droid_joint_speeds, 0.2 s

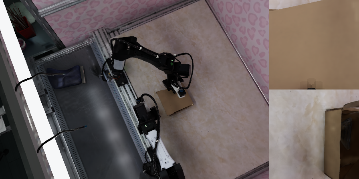R joints 88 75 50 -45 28 -11, 85 -29 109, 47 30 -83, 87 0 49, 0. L joints -37 95 65 -39 29 48, 245 22 97, -4 -57 -82, -100 0 5, 0. Camera -79 -133 1386, 9 20 -98, 91 -42 0

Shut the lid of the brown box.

[0.00, 0.00, 0.00, 0.00, 0.00, 0.00, 1.00, -0.15, 0.08, -0.07, 0.14, -0.40, -0.27, 1.00]
